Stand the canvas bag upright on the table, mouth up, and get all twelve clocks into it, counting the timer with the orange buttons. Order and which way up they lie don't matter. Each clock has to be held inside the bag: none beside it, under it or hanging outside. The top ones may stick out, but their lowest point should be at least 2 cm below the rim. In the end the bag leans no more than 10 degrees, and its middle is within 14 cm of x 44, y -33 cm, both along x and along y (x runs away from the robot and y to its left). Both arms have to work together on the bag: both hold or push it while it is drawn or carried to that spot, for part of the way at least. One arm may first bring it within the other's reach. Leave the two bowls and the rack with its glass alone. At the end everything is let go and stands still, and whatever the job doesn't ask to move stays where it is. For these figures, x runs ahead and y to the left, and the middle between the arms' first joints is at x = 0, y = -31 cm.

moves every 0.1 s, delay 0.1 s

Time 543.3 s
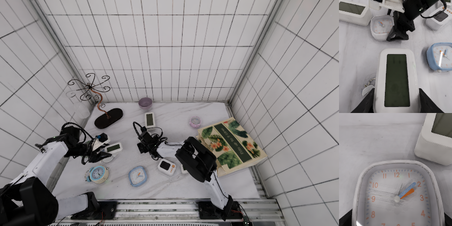C549 R461696359465572560587501550087 L418666328564572528542498409054

R501501502501500499492
R501501501501500499495
R501501501501500499495
R501501501501500499506
hold
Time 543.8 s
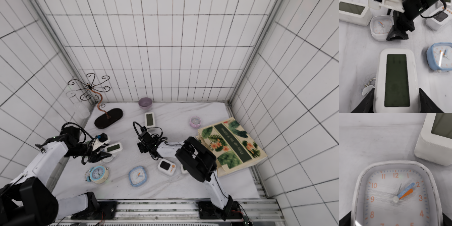C549 R461696359465572560587501550086 L418666328563572528542498409054

hold
hold
hold
R502483500
R502466499500501500500
R514462495500509499500
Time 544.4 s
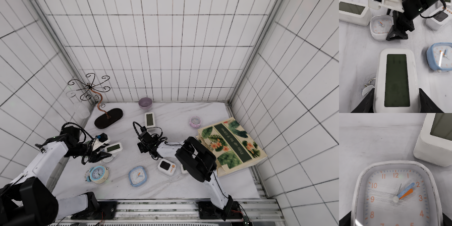C549 R461696359466572560587500550086 L418666328563572528542499409054

R526459492501516500500
R535462490503523502500
R541471487503527502500
R543483482502528501500
R544489481502529501500
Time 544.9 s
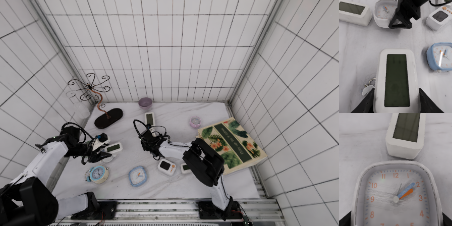C549 R472688358482573566595495531087 L418666328563572528542499409054

R546488482502530501500
R547485484503530502500
R547483484504531502500
R548484482505531501500
R549486481504531500500
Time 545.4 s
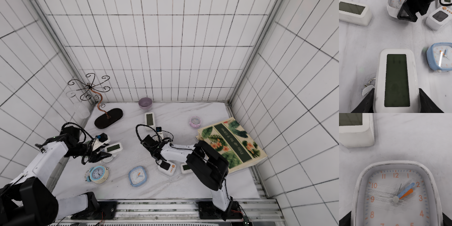C549 R489689352510572568600492494087 L418666328563572528542499409054

R550487479504530499500
R552487479504530499500
R553486479504530499500
R554486480504531498500
R554486479504531498500
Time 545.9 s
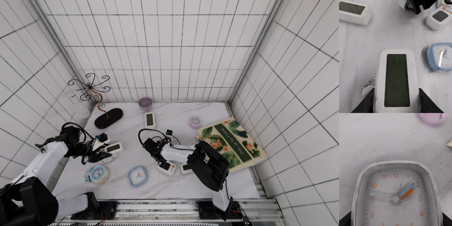C549 R502689347531571563593491465087 L418666328563572528542499409054

R556485480504531497500
R555485481505531496500
R541485485504523496500
R537486485504521496500
R535488485503519496500
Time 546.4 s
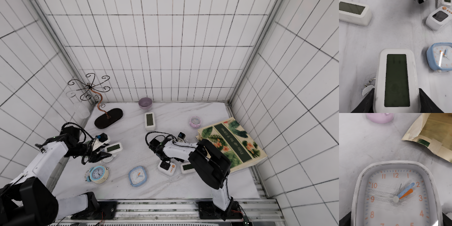C549 R518689342551570551576492436087 L418666328563572528542499409054

R536489485502519495500
R530490487501514495500
R527491487500512494500
R524492487499510494500
R524492487499510494500
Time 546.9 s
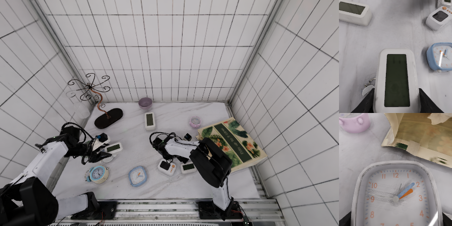C549 R525688339559568543564494423087 L418666328563572528542499409054

R523492487498509494500
R522492487498509494500
R521493486498508494500
R521493486498508494500
R520493487497507495500
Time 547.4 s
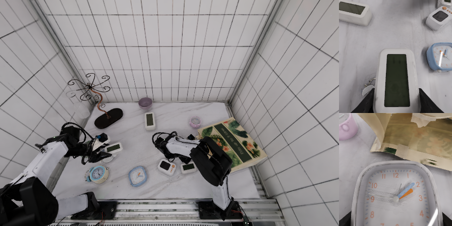C549 R529688338563567538556495417087 L418666328563572528542499409054

R518493487497506495500
R515493487496504495500
R513494487496503495500
R512494487496502495500
R512494487496502495500
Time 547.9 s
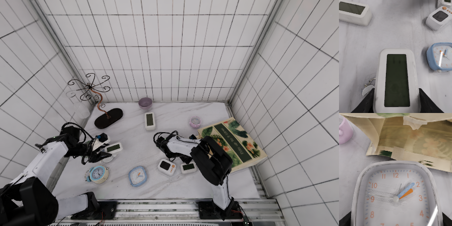C549 R531687338564567537553495415087 L418666328563572528542499409054

R512494487496502495500
R511494488496502495500
R509495490496501496500
R507496493497501497500
R504497495
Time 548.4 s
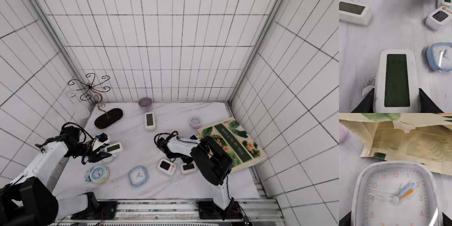C549 R533687336567566534551491415087 L418666328563572528542499409054

R501497498
hold
hold
hold
R499499501
